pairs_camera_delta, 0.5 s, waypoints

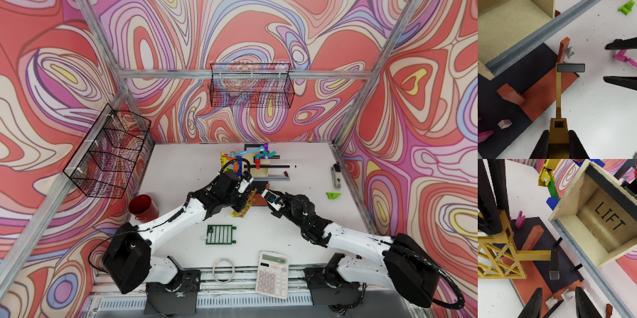R 124 151 822, -59 -38 71, 58 -81 4, 29. L 23 158 814, 54 11 83, 71 48 -52, 16. Camera 890, 1 -64 -77

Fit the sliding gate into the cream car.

R: position x=-22 y=-6 z=+29 rotation rx=+0.0 ry=+1.0 rz=-0.4 | L: position x=+0 y=+0 z=+0 rotation rx=+0.0 ry=-0.1 rz=+0.0 grip=-16
